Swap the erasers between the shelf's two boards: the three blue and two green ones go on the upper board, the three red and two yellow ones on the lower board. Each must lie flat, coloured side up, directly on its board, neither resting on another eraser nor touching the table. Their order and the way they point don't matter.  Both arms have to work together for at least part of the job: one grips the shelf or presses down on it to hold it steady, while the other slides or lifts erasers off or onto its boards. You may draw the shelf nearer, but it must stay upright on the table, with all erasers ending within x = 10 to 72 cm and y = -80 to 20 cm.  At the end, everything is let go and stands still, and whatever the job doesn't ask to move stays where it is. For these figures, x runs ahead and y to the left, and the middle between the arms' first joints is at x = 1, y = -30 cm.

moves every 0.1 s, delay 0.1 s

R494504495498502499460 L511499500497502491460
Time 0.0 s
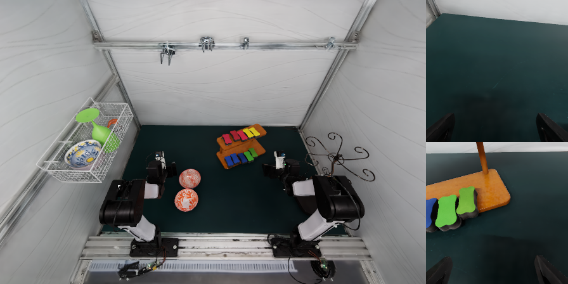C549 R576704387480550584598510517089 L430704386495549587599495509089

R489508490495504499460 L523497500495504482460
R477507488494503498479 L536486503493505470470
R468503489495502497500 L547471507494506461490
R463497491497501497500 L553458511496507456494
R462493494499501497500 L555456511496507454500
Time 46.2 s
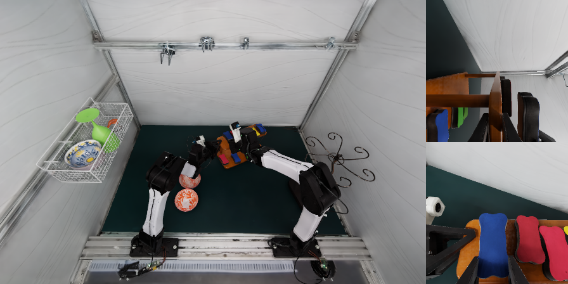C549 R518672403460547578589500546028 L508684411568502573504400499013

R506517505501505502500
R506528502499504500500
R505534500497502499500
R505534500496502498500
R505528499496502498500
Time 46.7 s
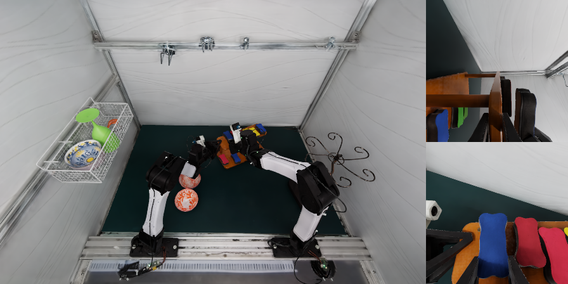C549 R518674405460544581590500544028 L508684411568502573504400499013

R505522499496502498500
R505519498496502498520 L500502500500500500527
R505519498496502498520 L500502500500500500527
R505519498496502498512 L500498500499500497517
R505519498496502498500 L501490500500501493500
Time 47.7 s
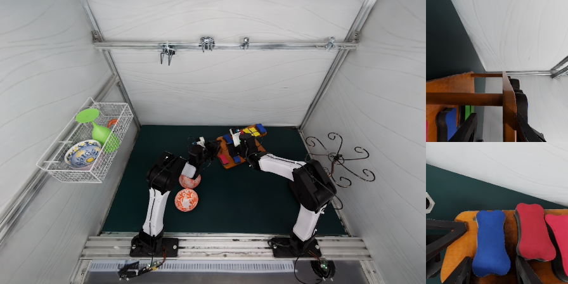C549 R519680404462546580590500543047 L508688410568504573506400500040

R515486468 L476478469506503497500
R518496473505497501500 L472478470506502498500
R519505480508494502500 L472478474506501498500
R522524483508493502500 L479465490510498496500
R525534484508493502500 L486447503515496494500
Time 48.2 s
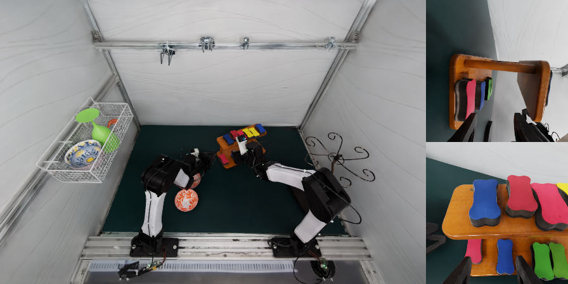C549 R528685393463547580591500542047 L500700396570517569510401514040

R518531489508494503500 L492438510518496493500
R509529496507495503500 L493439511518496493500
R496520510508496503500 L493440511518496493500
R489513519509496503500 L494440512519496493500
R490513515505498502500 L494439512519496493500
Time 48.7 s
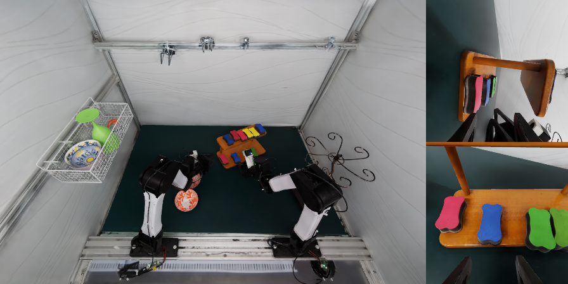C549 R537706389462548579590499543047 L498701395570519569511402516040

R493515509501500501500 L494439512519496493500
R494503507 L495442511519497493500
R494494507503499502500 L497452509516497494500
R494489508504499503500 L499466507512498496500
R494488508504499503500 L501477505509499497500
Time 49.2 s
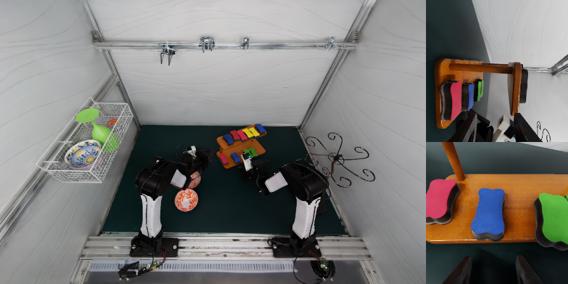C549 R537714390463550578590499543047 L497690397569509572506400506040

R493489506503499502500 L501485502506500498500
R494491506503499502500 L501492501504500499500
R495492505 L501497500
R497495503
R498498500
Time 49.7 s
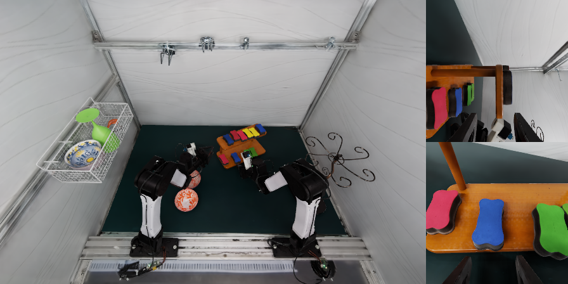C549 R536711392462547580590500543047 L497685398568502573504400499040

L501502500
L501502500
L501502500
L501502499
L501503499
L500503499
L500503500
R502498494500503501500 L500503500
R504495489500506502500 L500503499
R504496483499507501500 L500502500
R503494479499506501500 L500502500
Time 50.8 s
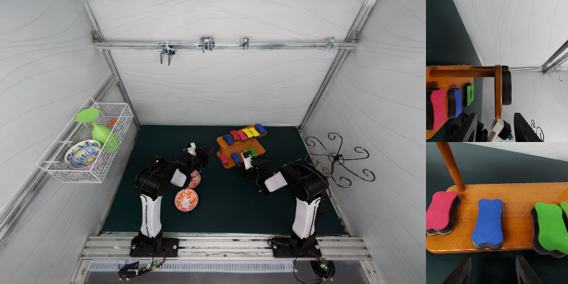C549 R536712391463547580591501541047 L497685398568502573504400499040

R498493491500504500500 L500502500
R495497501 L500502500
R495501506500501499500 L500502500
R494503508500499498500 L500502500
R497507503499498497500 L500502500
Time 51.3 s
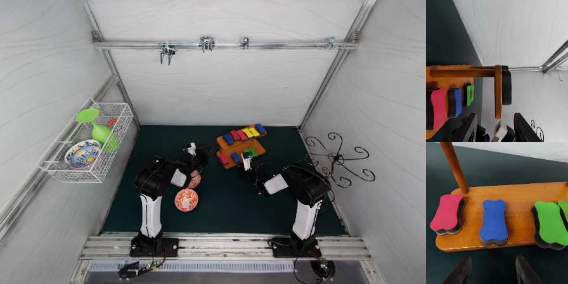C549 R535709389465545582592502538047 L497685398568502573504400499040

R498507500498498497500 L500502500
R499505498498499498500
R499504499
R499504498
R499504498
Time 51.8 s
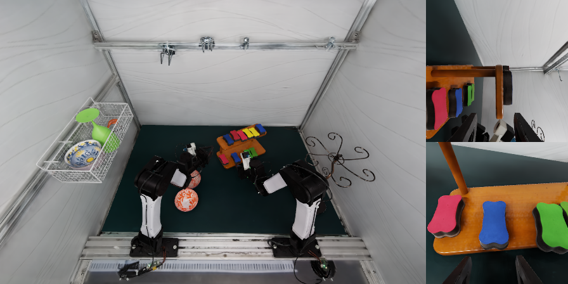C549 R534710390465546582592502538047 L497685398568502573504400499040

R499504498
R499503499
R499502499
hold
hold
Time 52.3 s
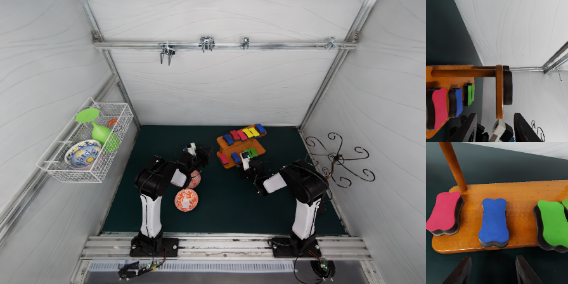C549 R534711390466547581592501538047 L497685398568503573504400499040

hold
R498503505500499499500
R497507511499500498500
R495507517499499497500
R495506519
R496502517500500500500
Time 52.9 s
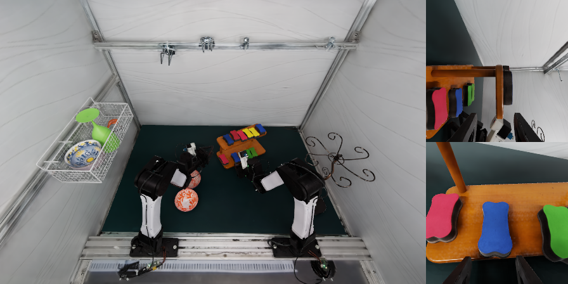C549 R532712394466548581592499539047 L497685398568503573504400499040

R497500514501501502500
R500501508
R501501504
R503499503
R503498503
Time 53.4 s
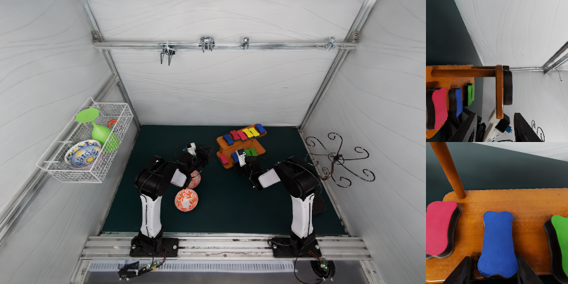C549 R530713397465548581592499540047 L497685398568503573504400499040

R503498503
R503498503
R502498503
R501498502
R501498502
R501498502
R501499501
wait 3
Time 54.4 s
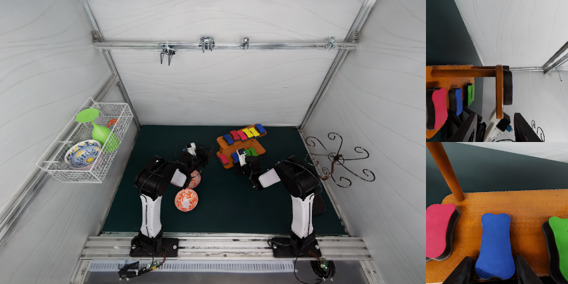C549 R531713398465547581592500539047 L497685398568503573504400499040

R500500500500500499476
R500500500500500499476
R500501500500500499487
R500500500500500499494
R500500500500500499494
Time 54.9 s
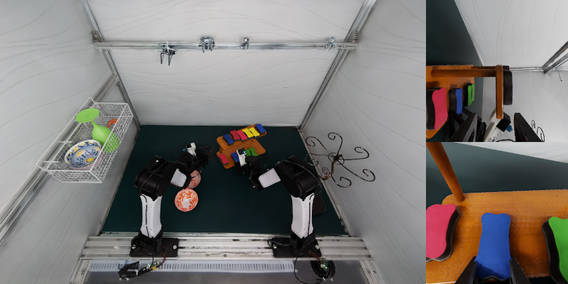C549 R531713398465547581592500539030 L497685398568503573504400499040

R500500500500500499494
R502498493498500498504
R504496487496499497500
R507485480496500497500
R510475473496502497500
R513467460496502498500
R514467449495503499500
R506459450494501498500
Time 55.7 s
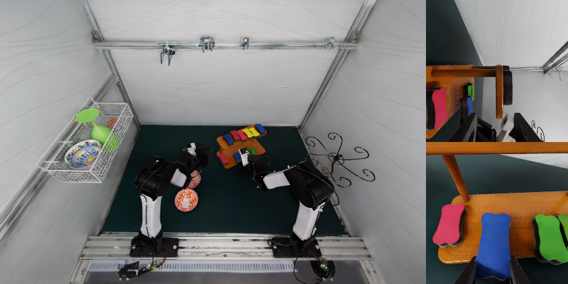C549 R533703391466549581592500539031 L497685398568503573504400499040

R498452458494500497500
R490445469495499497500
R487442475496498496500
R482451488497499497500
R478462498497499497500
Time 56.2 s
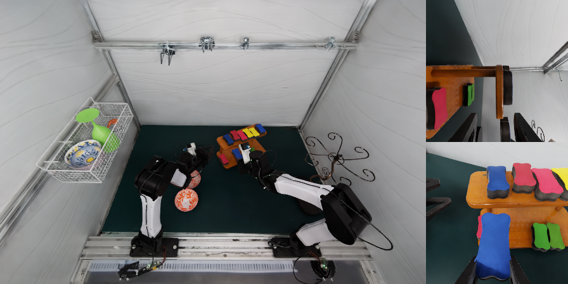C549 R527678379462547580590501543031 L497685398568503573504400499040

R472478514497500498500
R466489527498500499500
R468499532500499500500
R472500532503498502500
R484505521502498501500
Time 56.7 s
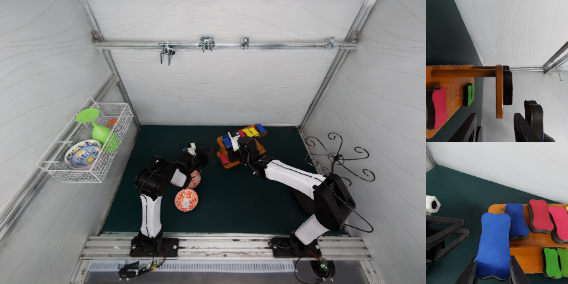C549 R515669389460547579589501545031 L497685398568503573504400499040

R491505514501499499500
R496500506
R498495504
R499494502
R499494501
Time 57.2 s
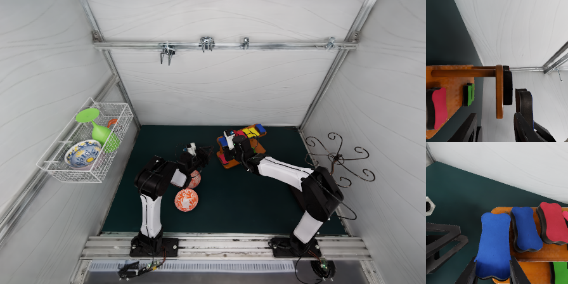C549 R511673393460549578589500546031 L497685398568503573504400499040

R499495501
R499495501
R500495501
R500497500
R500498500
hold
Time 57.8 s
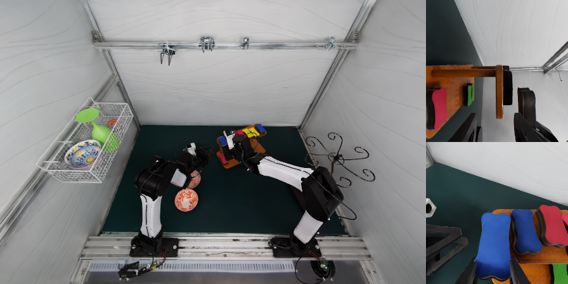C549 R511672393460548578589499546031 L497685398568503573504400499040

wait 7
R503499501501497501500
R505499502501494501500
R504499502501494501500
R502500499500496500500
R498501495500497500500
R498501495
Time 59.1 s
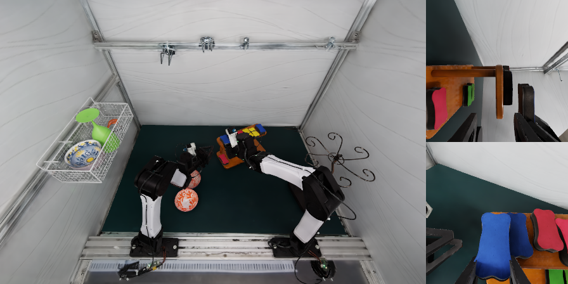C549 R513671395458547577588499548031 L497685398568503573504400499040

R499501495
R499501495
R499501495
R500501496
R500501496
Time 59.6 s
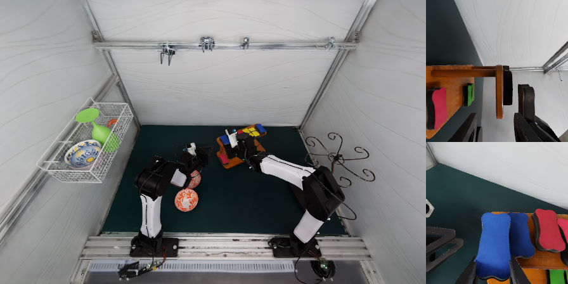C549 R513672395457547577587499549031 L497685398568503573504400499040

R499501497
R499501498
hold
hold
hold
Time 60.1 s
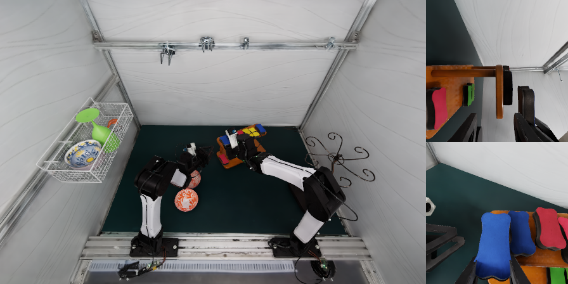C549 R513672394456547577587500550031 L497685398568503573504400499040

hold
R495505501501500501500
R491511501
R491518503
R493525506
R497529508
R499530507497501498500
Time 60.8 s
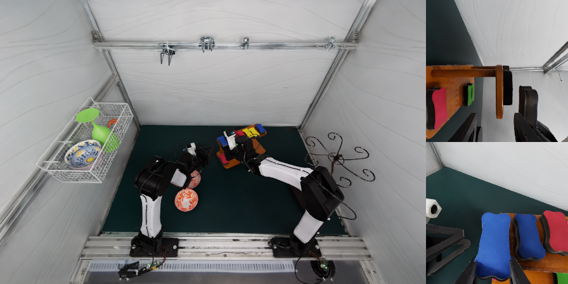C549 R510673394454544577586500551031 L497685398568503573504400499040

R500524505497501498500
R501518505497501499500
R501516504497501499518
R502517504497501499518
R502517504497501498512
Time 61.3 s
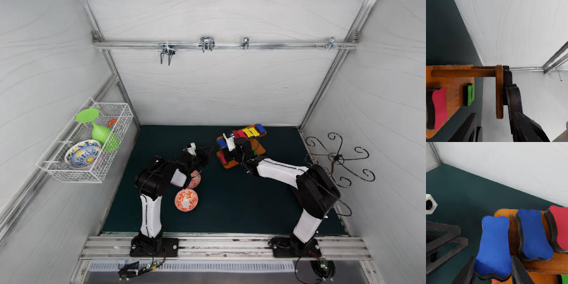C549 R510676394454544577586500551041 L497685398568503573504400499040

R502517504497501498500
R503517504497501498500
R502517504497501498500
R507511497497502498500
R511501488498502499500
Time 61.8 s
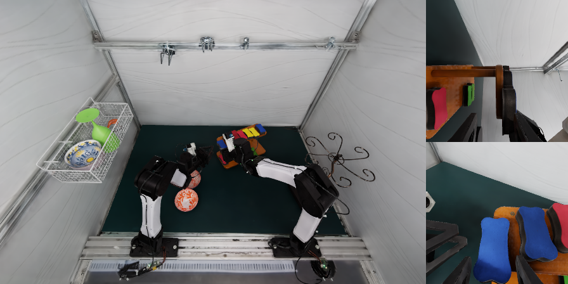C549 R510679394455546576586500551047 L497685398568503573504400499040

R518489483501503501500
R524481479503504503500
R533474493510508508500
R540468509518512512500
R545479519514505508500
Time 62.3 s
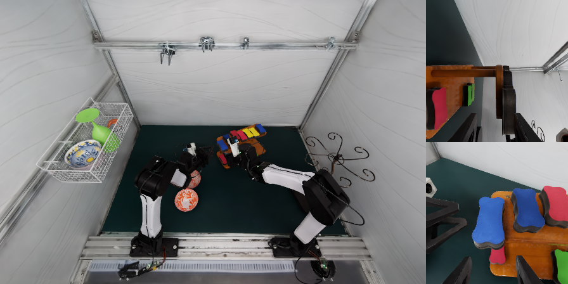C549 R518679388456542579587500549047 L497685398568503573504400499040

R547489522507497503500
R544485525504494501500
R537481524504494501500
R524481522505495501500
R515482523505497501500
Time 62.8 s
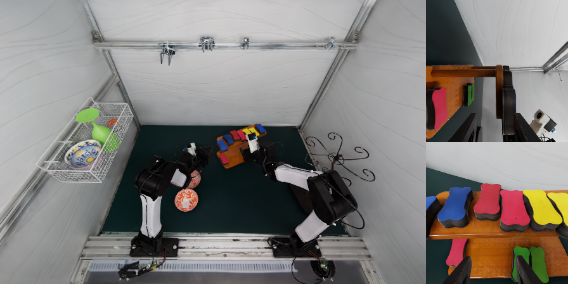C549 R539680398459539583590501544047 L497685398568503573504400499040

R502489519503499501500
R496498515500500501500
R495497510
R497493508
R498488506
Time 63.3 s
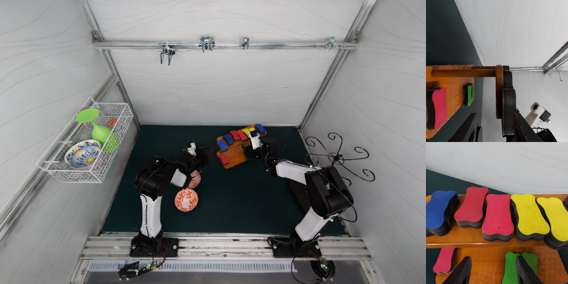C549 R541681403459539582590501544047 L497685398568503573504400499040

R498488505
R498489505
R498489505
R498491504
R499496501
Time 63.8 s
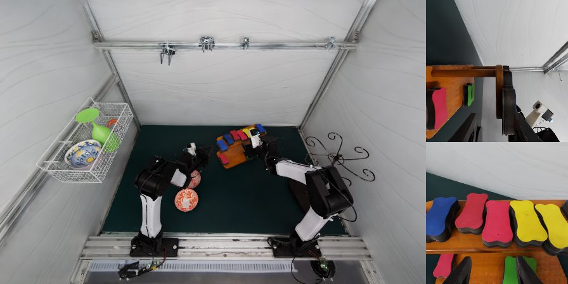C549 R540678404459537583590500544047 L497685398568503573504400499040

hold
R500502499
hold
hold
hold
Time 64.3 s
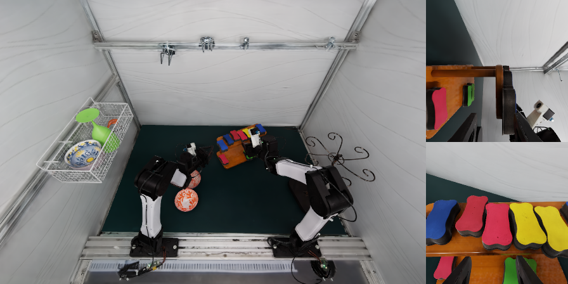C549 R540678405459537583590501544047 L497685398568503573504400499040

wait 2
R499498506501501499500
R497497513502502499500
R495499517
R493505517500502499500
R494506514
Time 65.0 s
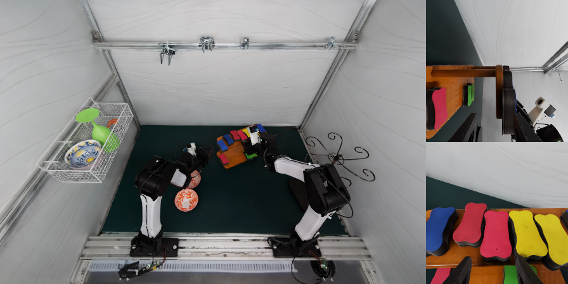C549 R539677408459536584590501544047 L497685398568503573504400499040

R494504512500500500500
R497502507
R499502504
R500502502
R500502502
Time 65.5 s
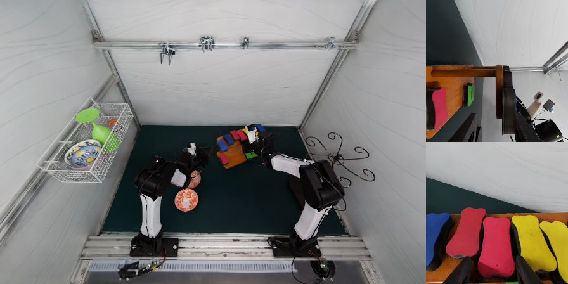C549 R537678411459537584590500544047 L497685398568503573504400499040

R501502502
R500502502
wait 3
R501498501
R501498500
R501498500
R501498501
R501498500500500500476
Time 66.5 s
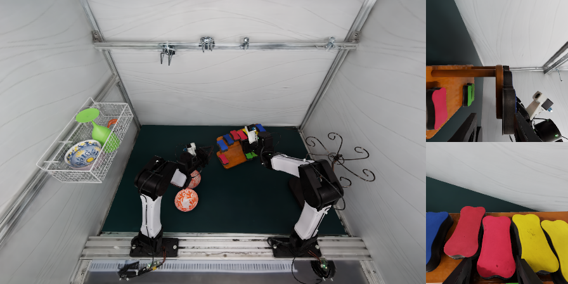C549 R537679412459537583590501544047 L497685398568503573504400499040

R501498500500500500476
R500499500500500500487
R500499500500500500494
R500499500500500500494
R500499500500500500494
R502492497499501500504
R505485493
R509483482498500500500
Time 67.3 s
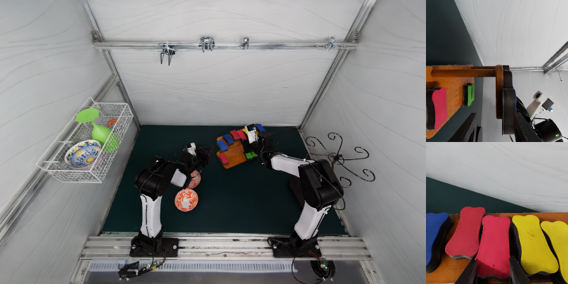C549 R537678412459538583590501544030 L497685398568503573504400499040

R512480472498500500500
R514481456501499501500
R516490443502499501500
R516504442501500501500
R513508449503501502500
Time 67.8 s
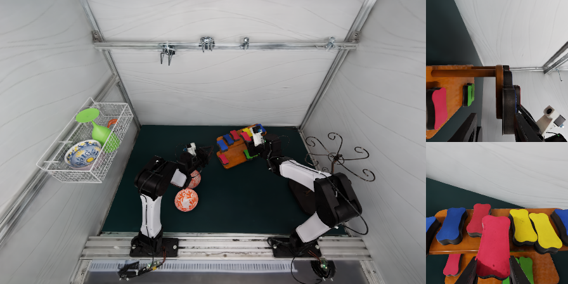C549 R542671399459535584590501544030 L497685398568503573504400499040

R501521467505501503500
R488534480506501503500
R478547491505500503500
R476554497504500502500
R475545509503500502500
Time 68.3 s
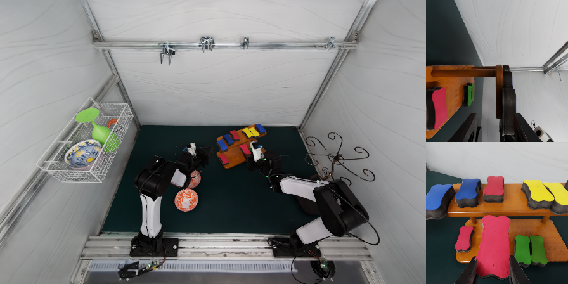C549 R539684387457534584589501545030 L497685398568503573504400499040

R474532520504500502500
R475519528504500502500
R475512532505500502500
R481512522502500500500
R487518510499499498500
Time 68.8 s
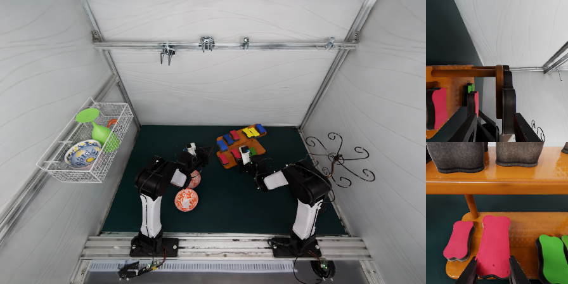C549 R529701397456534583589501546030 L497685398568503573504400499040

R493516501498499498500
R497511498
R498506497
R498503497
R498503497
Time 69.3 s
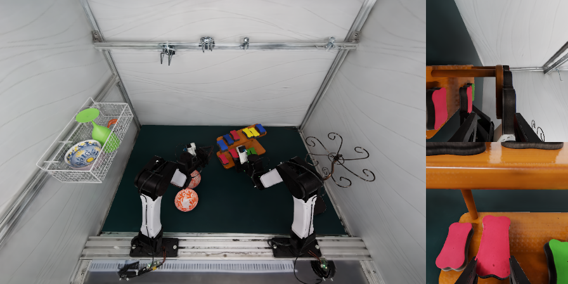C549 R528704398456536582589501546030 L497685398568503573504400499040

R498503497
R498503497
R499503497
R500504498
R501504498
R502504499
R501503498
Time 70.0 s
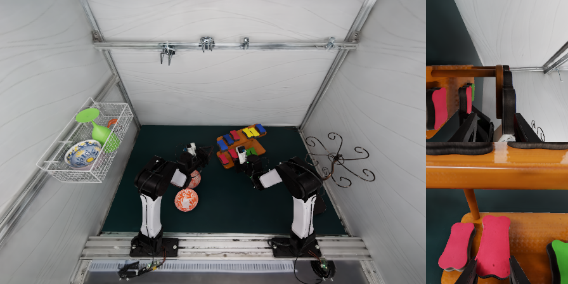C549 R527704398456536582588501547030 L497685398568503573504400499040

R501502498
R501502498
R501502498
R501502499
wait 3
L509498502500500497500
L517497504500499495500
L522498505500500495500
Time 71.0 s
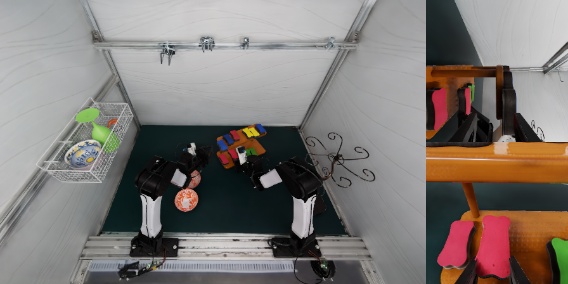C549 R527705398456536582588501547030 L498686399568502573504400500040

L524498503500501495500
L516503505498500498500
L510508507496498500500
L508504506498499501500
L508501503501501502500
